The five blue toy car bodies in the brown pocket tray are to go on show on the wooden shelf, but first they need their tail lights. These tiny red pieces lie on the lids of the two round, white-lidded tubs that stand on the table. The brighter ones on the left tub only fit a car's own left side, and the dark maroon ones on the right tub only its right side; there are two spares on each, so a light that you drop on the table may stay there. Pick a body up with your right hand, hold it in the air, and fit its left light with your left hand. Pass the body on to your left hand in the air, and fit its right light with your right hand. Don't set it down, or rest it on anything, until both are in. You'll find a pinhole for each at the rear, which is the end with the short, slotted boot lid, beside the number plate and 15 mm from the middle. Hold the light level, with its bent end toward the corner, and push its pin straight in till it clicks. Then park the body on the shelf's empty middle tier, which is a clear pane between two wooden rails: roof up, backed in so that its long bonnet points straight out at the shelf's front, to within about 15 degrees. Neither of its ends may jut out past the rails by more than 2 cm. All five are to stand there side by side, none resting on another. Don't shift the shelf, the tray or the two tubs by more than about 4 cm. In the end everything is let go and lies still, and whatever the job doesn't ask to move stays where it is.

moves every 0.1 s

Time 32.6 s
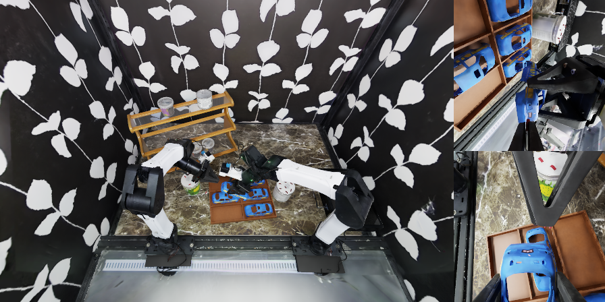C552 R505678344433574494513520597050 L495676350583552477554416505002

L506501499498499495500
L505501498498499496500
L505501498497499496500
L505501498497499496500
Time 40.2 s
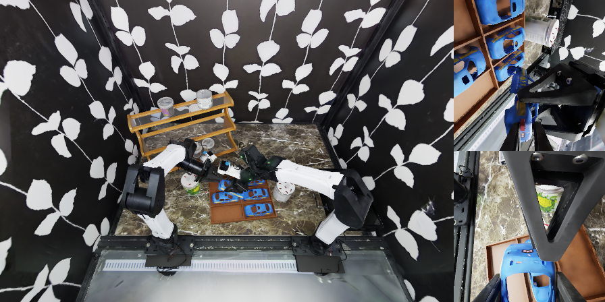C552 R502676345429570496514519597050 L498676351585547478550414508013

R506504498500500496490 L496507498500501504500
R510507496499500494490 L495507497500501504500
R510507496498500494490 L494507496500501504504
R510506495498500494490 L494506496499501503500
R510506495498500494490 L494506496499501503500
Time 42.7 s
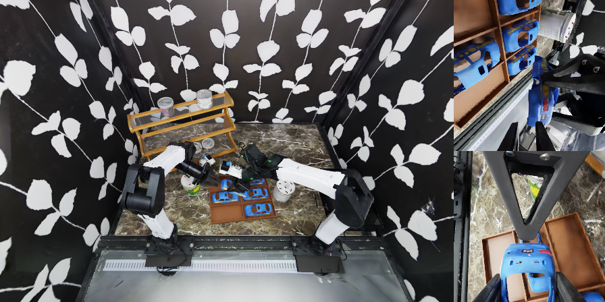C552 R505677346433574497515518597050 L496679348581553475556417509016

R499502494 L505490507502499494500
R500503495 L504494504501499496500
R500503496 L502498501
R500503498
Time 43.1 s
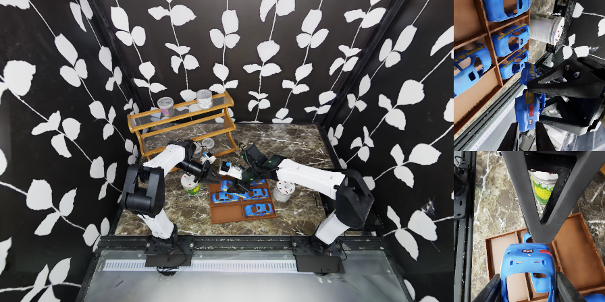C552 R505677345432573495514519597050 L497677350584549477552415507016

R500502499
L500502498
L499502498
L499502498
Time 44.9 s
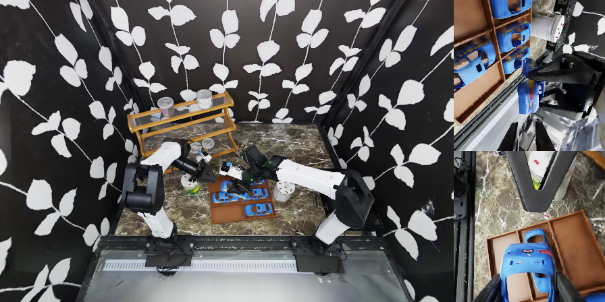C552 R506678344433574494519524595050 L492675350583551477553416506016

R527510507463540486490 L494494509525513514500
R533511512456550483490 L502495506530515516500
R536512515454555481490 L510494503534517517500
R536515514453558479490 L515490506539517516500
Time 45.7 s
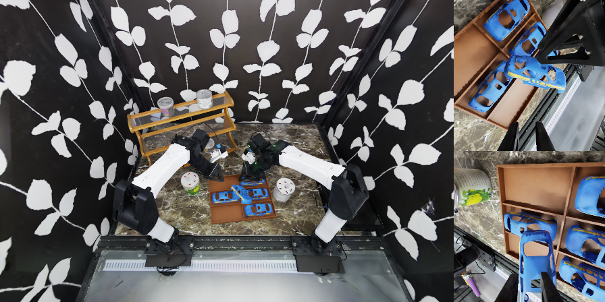C552 R523681355448585492585552499016 L500670349558581492563449441016

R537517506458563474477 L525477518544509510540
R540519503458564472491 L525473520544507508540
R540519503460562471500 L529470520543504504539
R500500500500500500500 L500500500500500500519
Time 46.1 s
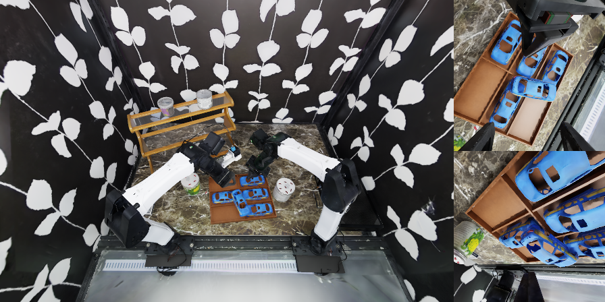C552 R531683358457590488575527439000 L509665348552584513555477420069

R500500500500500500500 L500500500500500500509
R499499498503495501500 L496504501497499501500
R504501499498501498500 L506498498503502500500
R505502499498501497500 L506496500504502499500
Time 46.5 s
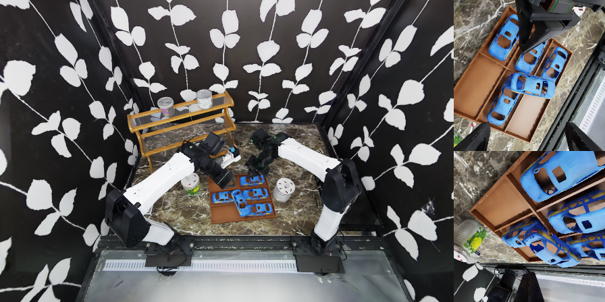C552 R530682359455588489576531443000 L507666347551585509557474422074

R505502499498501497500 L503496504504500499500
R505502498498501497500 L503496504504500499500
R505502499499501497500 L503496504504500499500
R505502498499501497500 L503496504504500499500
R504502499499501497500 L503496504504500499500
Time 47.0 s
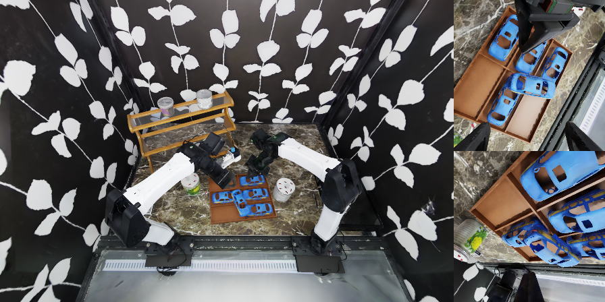C552 R530682358455588488576531442000 L507666347551585510557475421074

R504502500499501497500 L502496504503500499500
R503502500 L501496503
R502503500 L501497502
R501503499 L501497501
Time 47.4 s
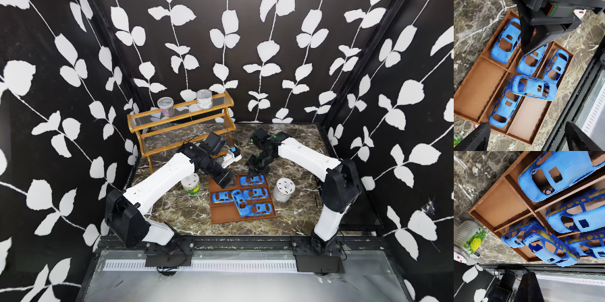C552 R530682359456589489576530442000 L508666348552585511557476421074

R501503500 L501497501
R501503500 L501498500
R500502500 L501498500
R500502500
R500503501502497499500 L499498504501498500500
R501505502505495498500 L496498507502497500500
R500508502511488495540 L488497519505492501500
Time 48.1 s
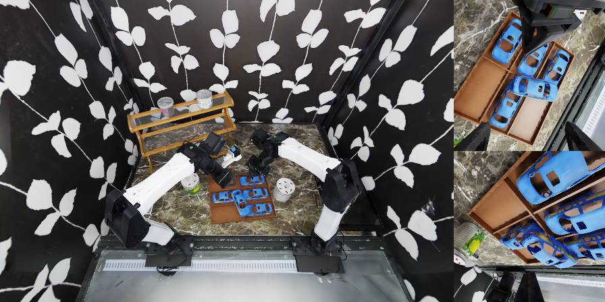C552 R531682359458590490577529443007 L508665348551585513557477421074

R500511502517481492540 L481496529508487502500
R492516493524468488540 L466494544511480503500
R487520487529459484519 L456493553513476503500
R479520480533451482512 L451493556514475504500
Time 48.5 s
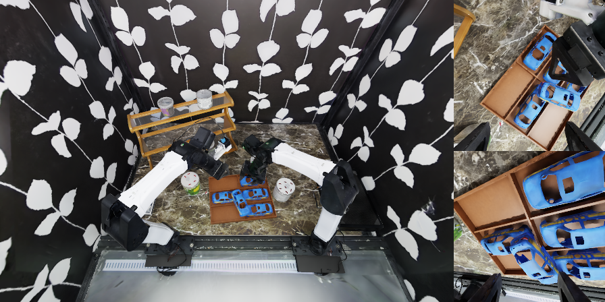C552 R527687355471596497593527475056 L497662361546583532571487431074

R476518480535448481500 L452494554515477504500
R476514485531456486500 L461496543512482504500
R479511490526465490500 L467497534510486504500
R489514498518479494500 L479500521506491503500
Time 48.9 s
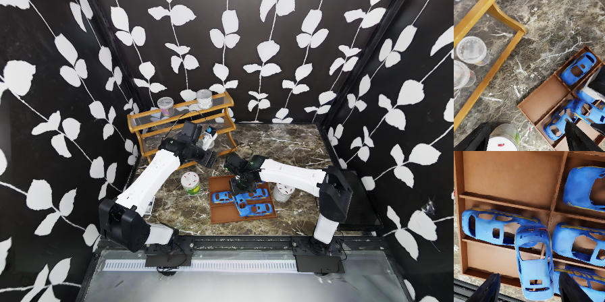C552 R517691346482598512596514524058 L485659373535580549584497445074

R496518501511488496500 L487502512504495502500
R501516504506494497500 L492503506502497501500
R500512503504496498500 L494504504
R498508502503497499500 L495504503
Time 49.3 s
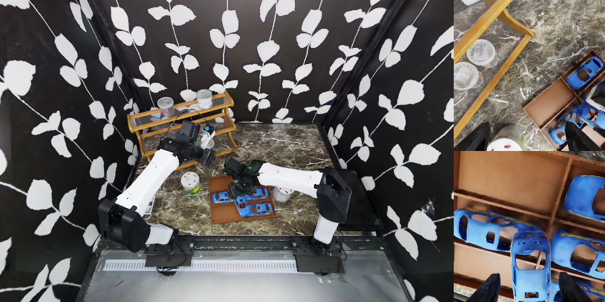C552 R517694346484597516595510530058 L483659375534578552585499447074

R499507501502497500500 L495505503
R499507499502497499500 L496505502
R500507499502497499500 L496504502
R500506499 L498502501
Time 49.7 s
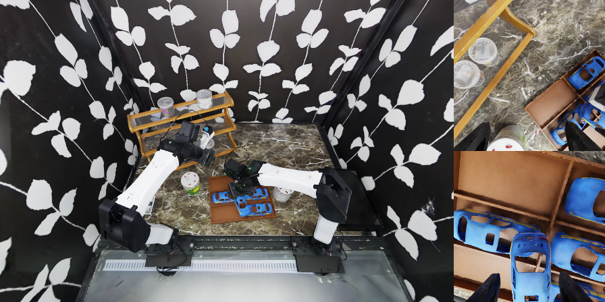C552 R517695346485597517594510531058 L483660375533579552585499448074

R500505499
R499503500
hold
hold
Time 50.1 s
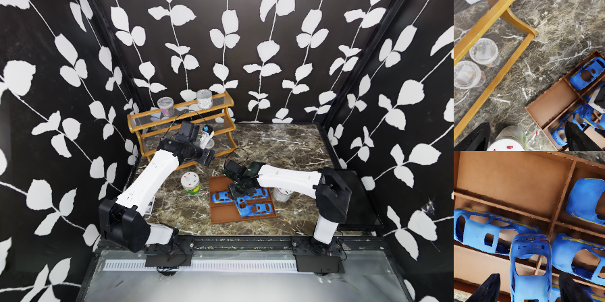C552 R517695346484597518594509533058 L482660376533579553585499448074

hold
hold
hold
R500503501502501499500
R500505503505501498500
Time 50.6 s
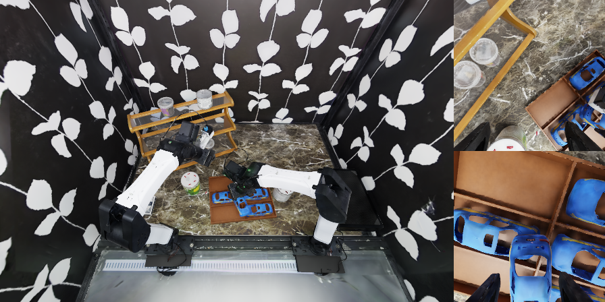C552 R517696346485597519594508534058 L482660376533579553585499448074

R499509502506500497500
R499511502506500497500
R499512502505501498500
R499511503503501499500
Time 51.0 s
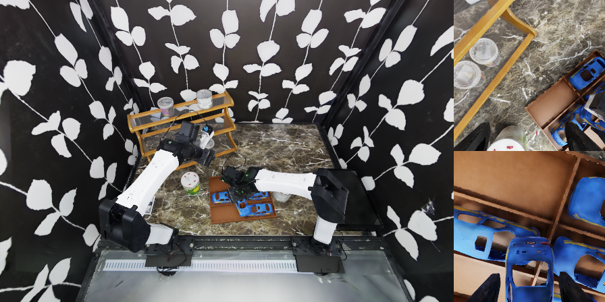C552 R517700346488597523593503536058 L482660376533579553585499448074

R499509503
R499508503
R500506502
R500504502
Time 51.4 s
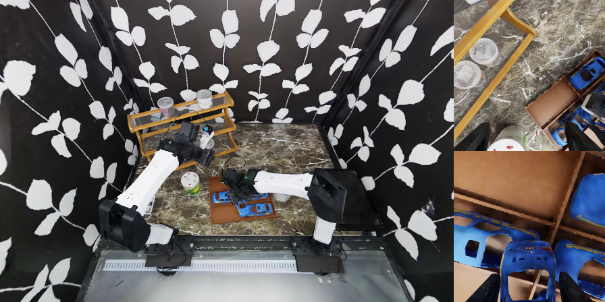C552 R517703346489596524593502536058 L482660376533579553585499448074

R499502502
R499500502
hold
hold
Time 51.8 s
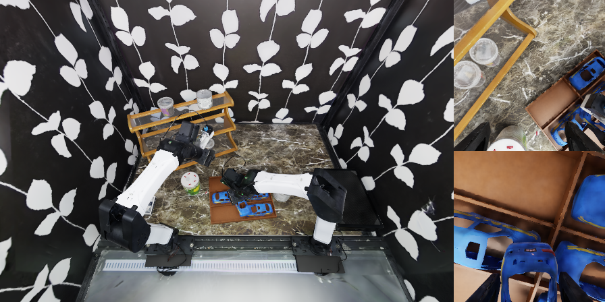C552 R517703346488596524593503536058 L482660376533579553585499448074

hold
R500500501500501499460
R500500501500501499460
R500500500500501500460
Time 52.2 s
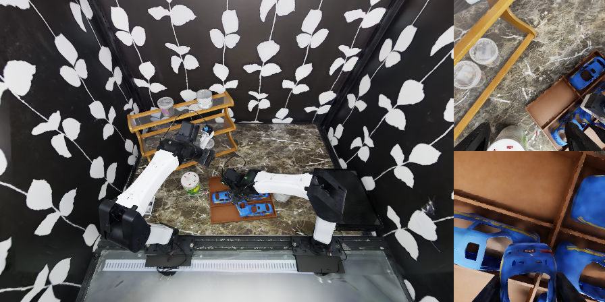C552 R517703346488596524593502536050 L482660376533579553585499448074

R500500500500501500460
R500500500500501500460
R502498499499501499490
R504496498499501498490
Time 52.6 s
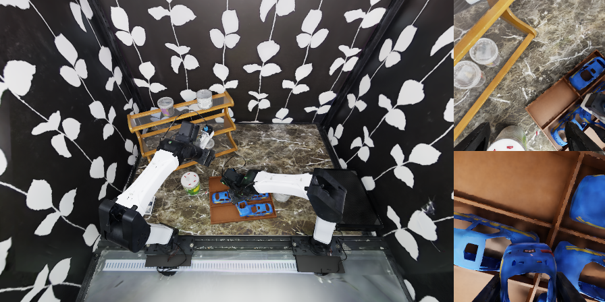C552 R517703346489596525594502535050 L482660376533579553585499448074

R504489497498500497490
R504482497498500497490
R505471497498500497490
R505463496498500497490
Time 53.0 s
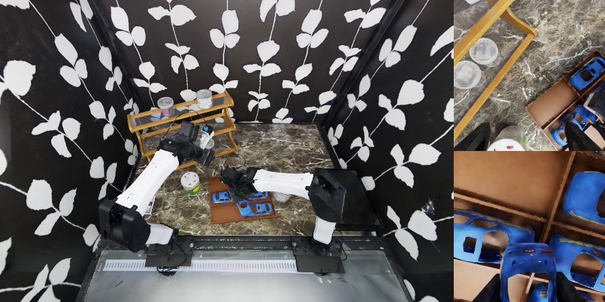C552 R518700346493597523594499534050 L482660376533579553585499448074

R506454497495507502490 L503501497499500500500
R506446497492514506490 L506501495498501499500
R518457504483531510490 L516499486498503498500
R529468510476546513490 L525498478497506498500
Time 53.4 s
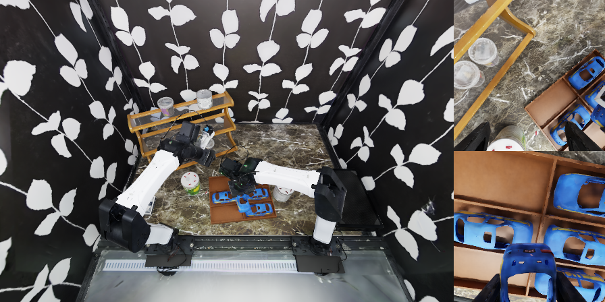C552 R519690348492598516598505517050 L484660374534579552585499447074

R537481513470558513490 L536497471498510498500
R535488509467563513490 L539495469498512498500
R524487506467562513490 L544496465500517499500
R517488507468562512490 L548498462500520500500
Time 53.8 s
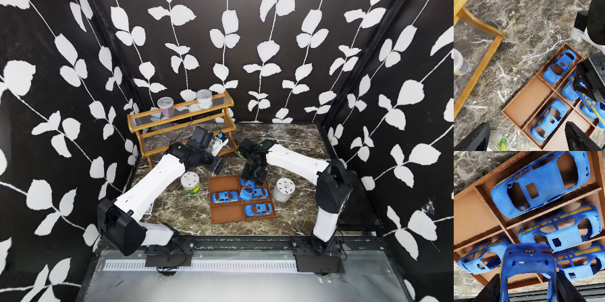C552 R534689356486599495587510452050 L498659364543578545574498433074

R513490507471555509490 L550500460501522500500
R511490507474548508490 L548502460501523501500
R506489503480535506490 L536503470501518501500
R502488500485525505490 L527503479501514501500
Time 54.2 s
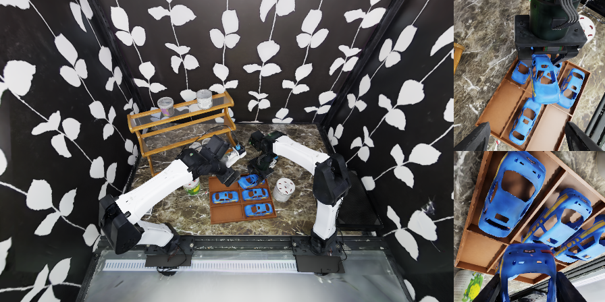C552 R540690360476596484555500417050 L512659352551578535557499418074

R499488497490515505490 L517504489501508501500
R499489497493509504490 L512503494500505501500
R499490496495505504490 L509502497500503500500
R499491496496503503490 L507502500
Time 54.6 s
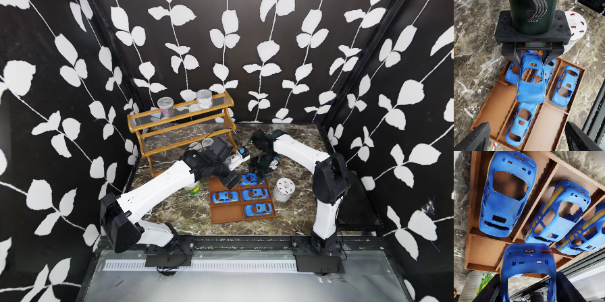C552 R540689360473595482548497412050 L514660350552579532554499416074

R500491497496502503490 L507501500
R500491496497501503490 L507501500
R500491496497501503490 L507501500
R500492497497501503490 L506500500
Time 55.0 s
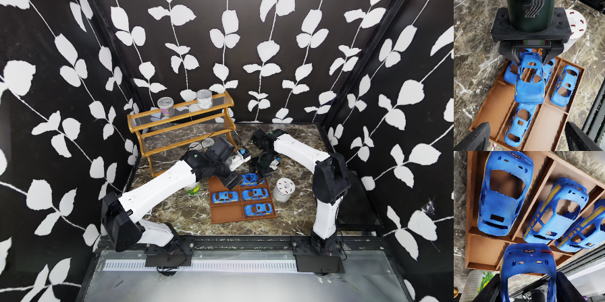C552 R540689359472594480546495412050 L515661350552580531553499415074

R499493498 L504498501
R499495499 L503496501
R500498498 L502496501
R500499499 L501497501
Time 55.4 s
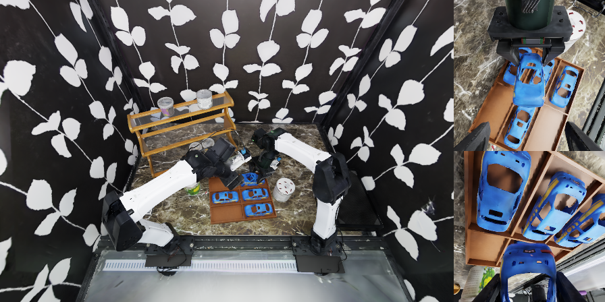C552 R539688359470593479546494411050 L516661350552579531553499415074

L501497501
L501497501
L501498500
hold
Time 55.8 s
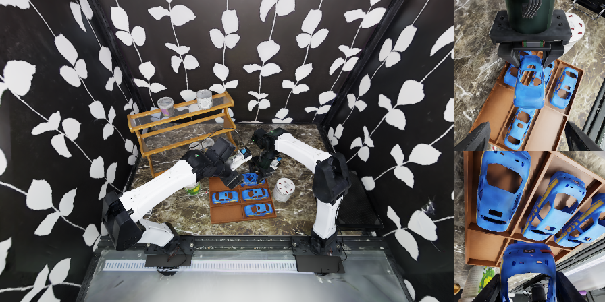C552 R539688359470593479546494411050 L516660350553579532553499415074

hold
hold
L505503502502502499500
L510506505504503498500
L515513507505505498500
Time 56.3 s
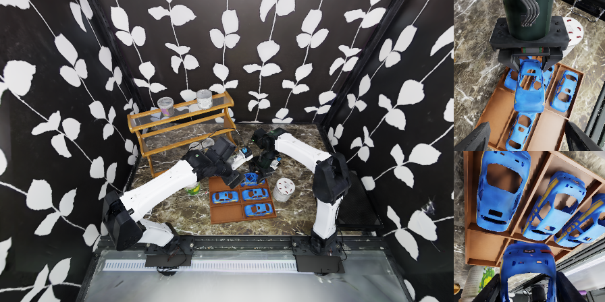C552 R539688359470593479546494411050 L518659351555577533551501414074

L517523507505505499500
L517530507503504501500
L517532507503503501500
L516529508
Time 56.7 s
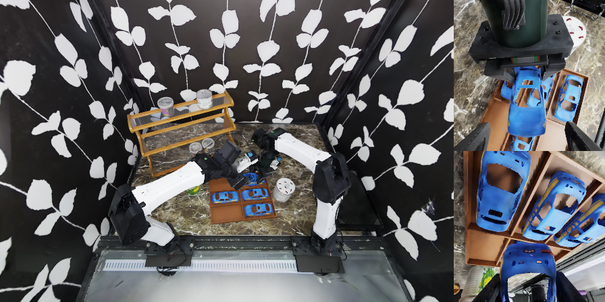C552 R539688359470593479546494411050 L524667353556576532547503412074

L514527508
L511523508501500500500
L509521507
L505518504500500501500
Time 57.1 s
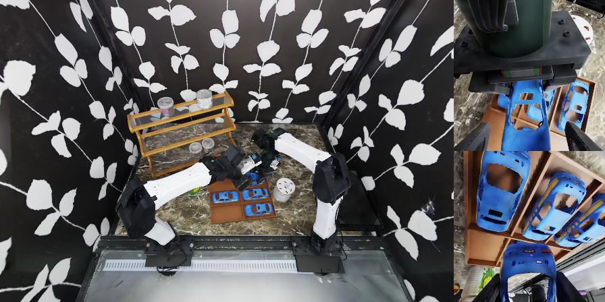C552 R539688359470593479546494411050 L528672355557575533546504411074

L502516501
L499512500
L497511499
L496511498499499503500
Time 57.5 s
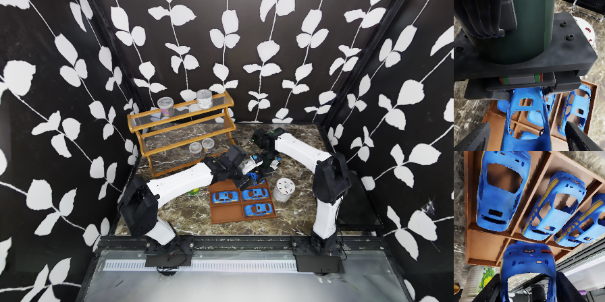C552 R539687359470593479546494411050 L530673355558575533546504411074

L496511498498499503500
L495511498498499503500
L495511498498499503500
L495510498499499503500
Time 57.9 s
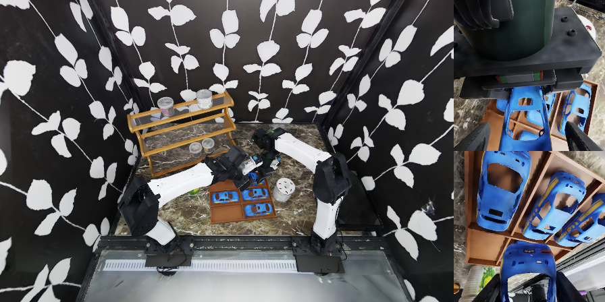C552 R539687359470593479546495411050 L529674355557575533546504411074

L496508499
L498504499
L499502500
hold
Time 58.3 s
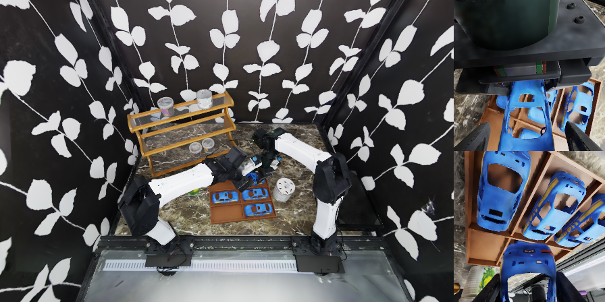C552 R539687359470593479546495411050 L529676355556576533546504411074

hold
L498501499498500501500
L497502499496500502500
L498501500496500502500
L499498502497499501500
L502492503
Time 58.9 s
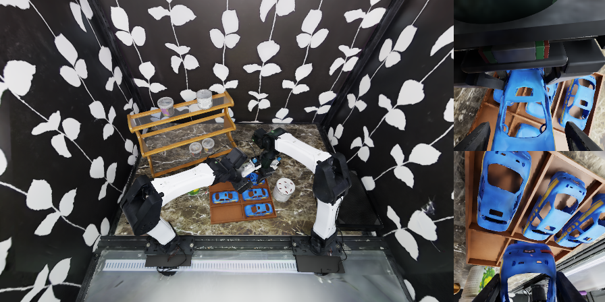C552 R539687359470593479546495411050 L527679354552580530546503411074

L503489503
L504489504
L503490504
L503489503
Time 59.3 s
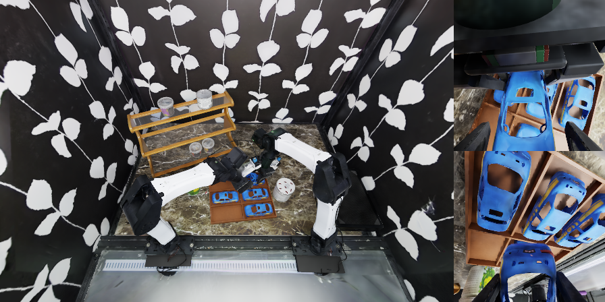C552 R539687359470593479546495411050 L528678354553580530546503411074

L503491503
L502494502
L500498501
hold
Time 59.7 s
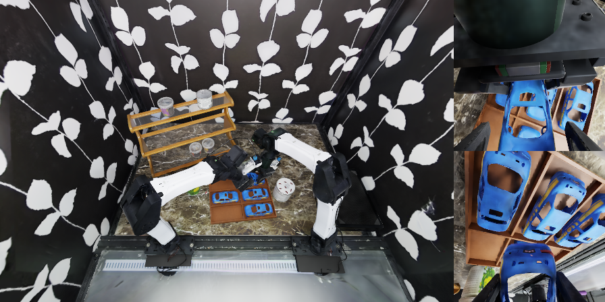C552 R539687359470593479546495411050 L528676355554579531547503412074

hold
hold
hold
L500500500501500500460
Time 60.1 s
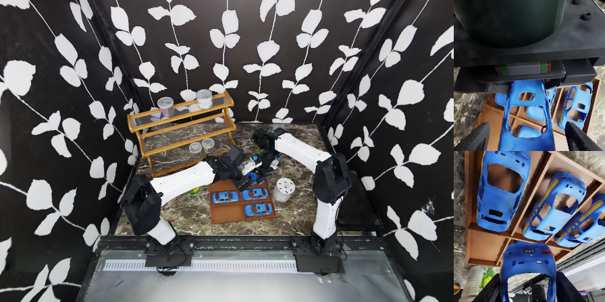C552 R539687359470593479546495411050 L528676355554579530547502412064

L500500500501500500460
L500500500501500500460
L500500499500500500460
L500500499500500500460
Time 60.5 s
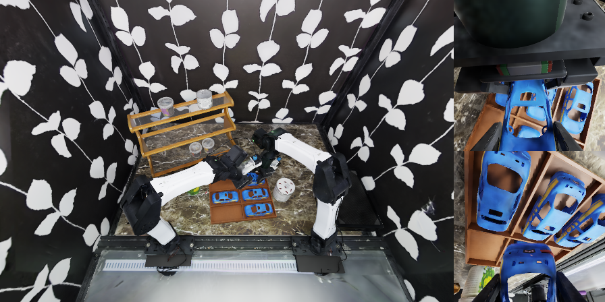C552 R540687359470593479546494411050 L528676355554579530547502412050

L500500499500500500460
R500500500501500500517
R500500500501500500517
R500500500500500500515
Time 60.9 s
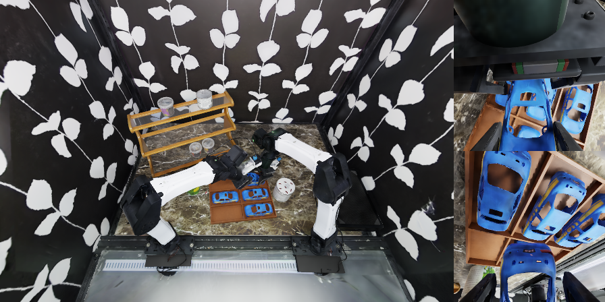C552 R540687359470593479546495411066 L528676355554579530547502412050

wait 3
R503500500
R505499499499498499500
R511496501
R517492503498498499500
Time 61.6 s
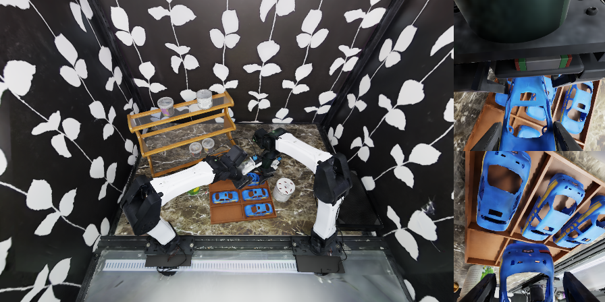C552 R541687359470593479547495412066 L528676355554579530547502412050

R526487508499496499500 L502498499500501499490
R531482511500494499500 L504497498500502498490
R539478514511481500500 L506489496496506487490
R545476514521468500500 L507481494492510476490
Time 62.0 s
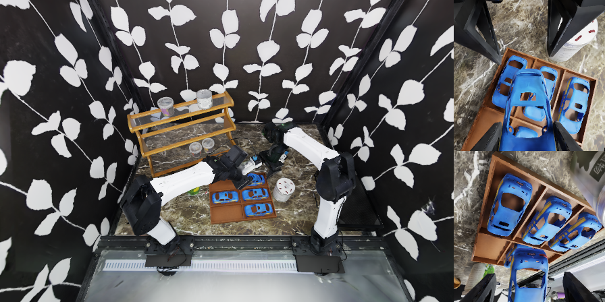C552 R550682365471594482553501415066 L528677354557578527545497411050

R546476504529454498500 L500472494492514466490
R544478493533445495500 L495462495494516460490
R539489486532439490500 L494456491498520456490
R535498488531436487500 L494454488502523455490
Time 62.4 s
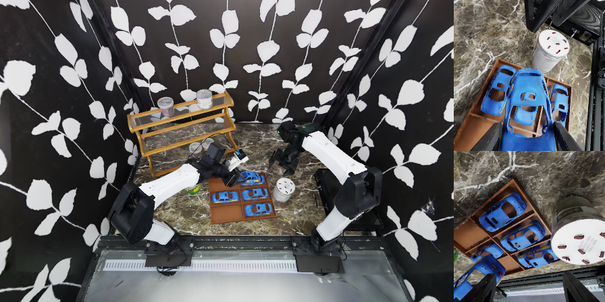C552 R563674361478598499587519454066 L522673355581557516536474410050

R531505489528435485500 L491450484509527456490
R528508489526436484500 L486445482515528456490
R522508491522444485460 L483446483520525462490
R516507494519452487460 L481450482522523468490
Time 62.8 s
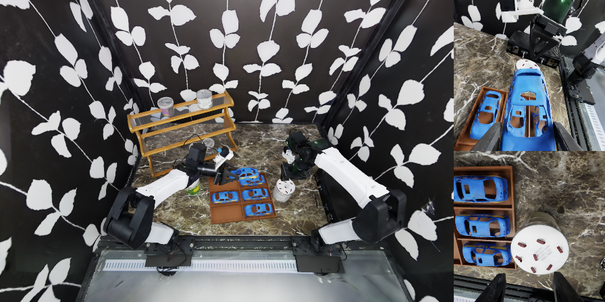C552 R571676354488599511599510513037 L516663354597524504511471405050

R508510499513468491471 L486462485518517478490
R503513501508480494492 L491474487513512486490
R499512504505489497500 L496484489509508492490
R497509505503494499500 L498490492506506495490
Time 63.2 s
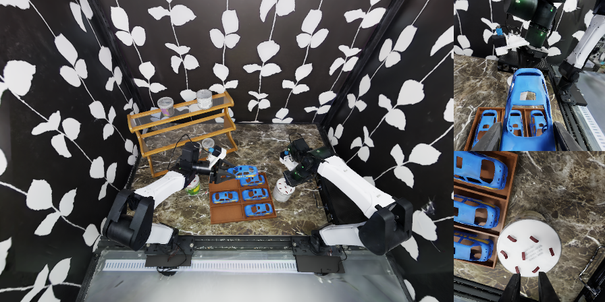C552 R573679352492598515594503533019 L513657352599511497499480402050

R496504506503496500500 L498492494504504497490
R496502506503498500500 L498494495503503497490
R496501505503498500500 L498495496503503498490
R497502504 L498495496503503498490
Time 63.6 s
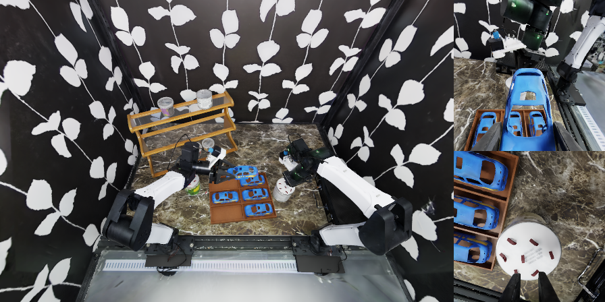C552 R573679352492598516594502534019 L513656351599510496497482402050

R497501503 L498495496503502498490
R497501503 L499496497
R497501503 L500498499
R498501502 L500501500
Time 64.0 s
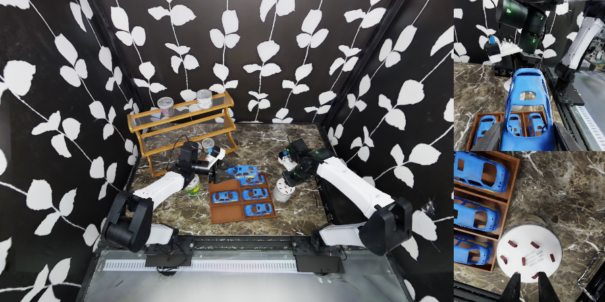C552 R572680353491598518594502535019 L513654350599508494495484401050

L500502501
L500502501
L500502501
L500502501
L500502501
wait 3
R501502497495500498500
R501504494491499497500
